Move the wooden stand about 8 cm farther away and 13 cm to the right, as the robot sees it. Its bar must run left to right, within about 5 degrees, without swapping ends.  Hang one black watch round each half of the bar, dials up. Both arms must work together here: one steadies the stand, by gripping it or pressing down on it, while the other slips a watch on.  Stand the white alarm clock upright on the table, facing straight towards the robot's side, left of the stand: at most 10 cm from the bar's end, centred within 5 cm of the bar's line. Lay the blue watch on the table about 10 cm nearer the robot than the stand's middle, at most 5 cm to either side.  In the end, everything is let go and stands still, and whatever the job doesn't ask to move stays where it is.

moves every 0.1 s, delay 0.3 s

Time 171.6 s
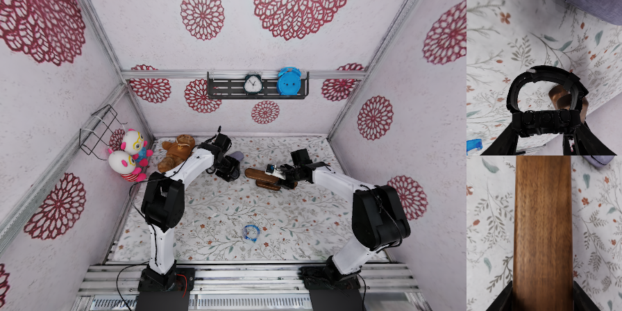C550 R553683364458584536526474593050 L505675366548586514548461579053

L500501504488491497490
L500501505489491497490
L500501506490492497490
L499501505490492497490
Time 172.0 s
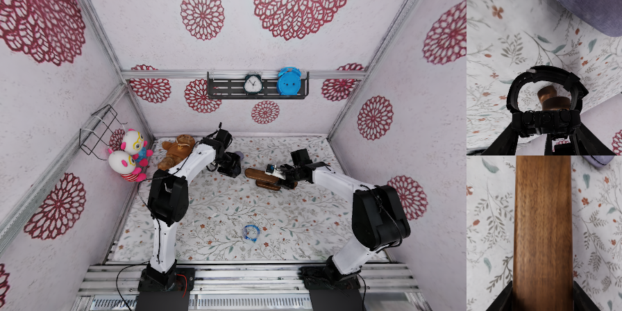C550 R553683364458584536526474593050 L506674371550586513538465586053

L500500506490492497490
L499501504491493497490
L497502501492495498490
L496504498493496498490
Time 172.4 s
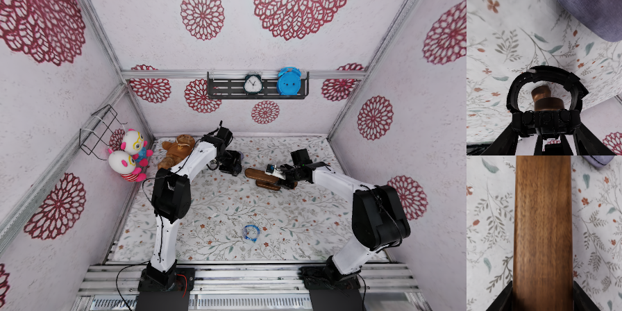C550 R553683364458584536526474593050 L508673373551585512532468589053

L496504498494497499490
L497503499494498499490
L497503499494498499490
L497503499495498499490
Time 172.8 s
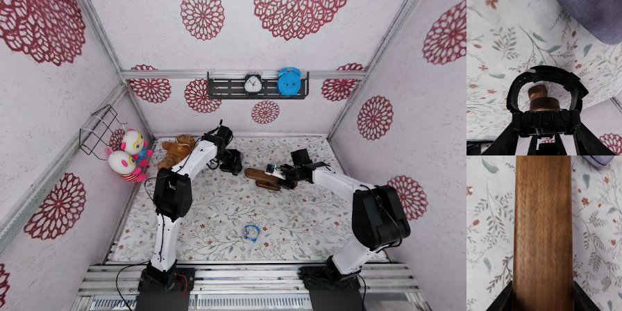C550 R553683364458584536526474593050 L508673374552585512529470591053

L498502498497499499490
L499501498
hold
hold
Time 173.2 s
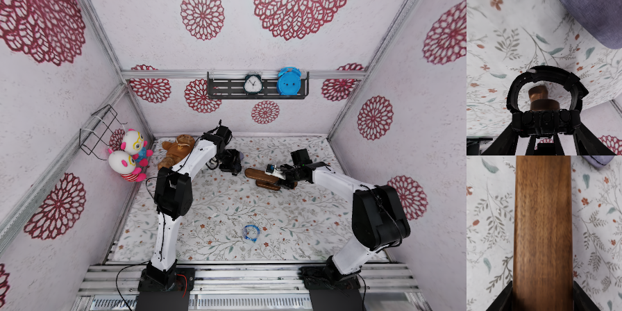C550 R553683364458583536526474593050 L507673374552585509527473593053

hold
hold
L507501498
R500500500 L513501497501500499490
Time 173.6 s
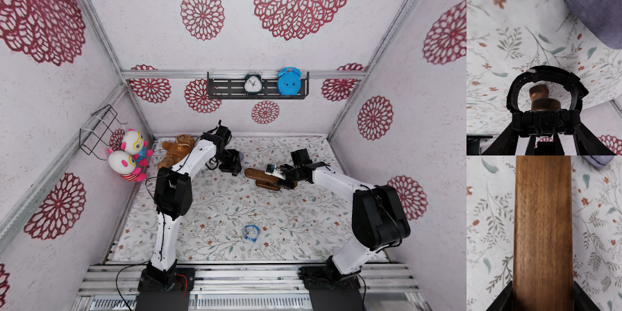C550 R553683364458583536526474593050 L507673374553585508526474593053

L519502496
L523503496
L525505495
L525508496
L525508497
L527507497
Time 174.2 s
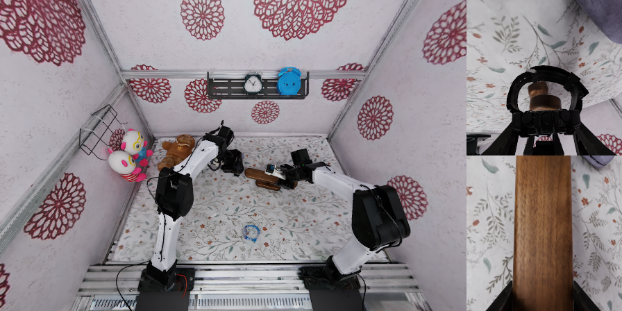C550 R553683364458583536526474593050 L511673373554584509526474593053

L530504496
L533501496504499501490
L526498498504499500490
L525499497
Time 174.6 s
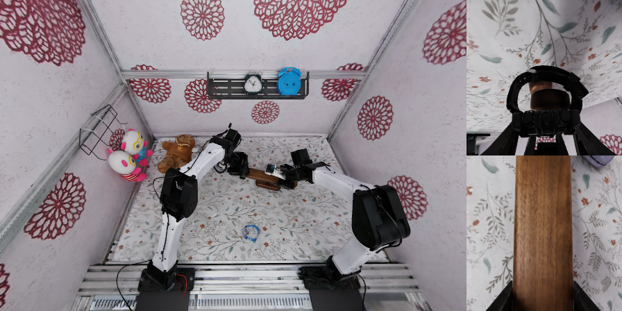C550 R553683364458583536526474593050 L518675370554584507526476593053

L521500499
L520501500
L519500499
L517500499
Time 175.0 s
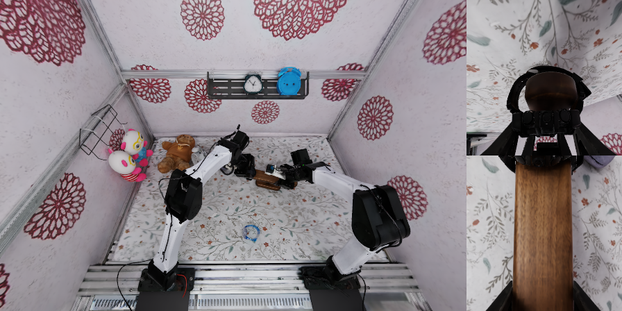C550 R553683364458583536526473593050 L525675369554584508526474593053

L515500500
L514501500
L514502500
L514502500
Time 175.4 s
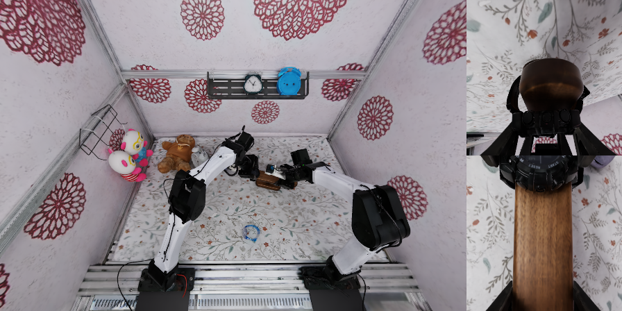C550 R553683364458583536526473593050 L530676368554584508525475593053

L513501500
L510501500
L508501500
L506500501
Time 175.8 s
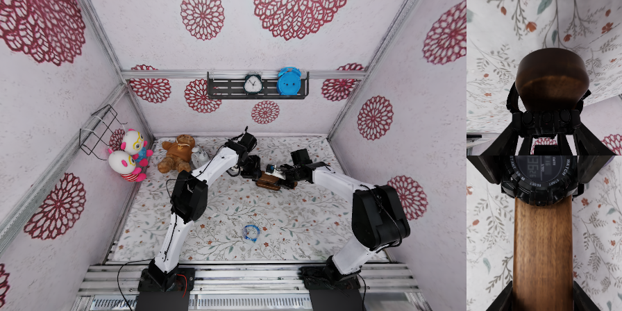C550 R553683364458583536526473593050 L532676367554584508525474593053

L506500501
L506500501
L506500501
L505500500
L503500501
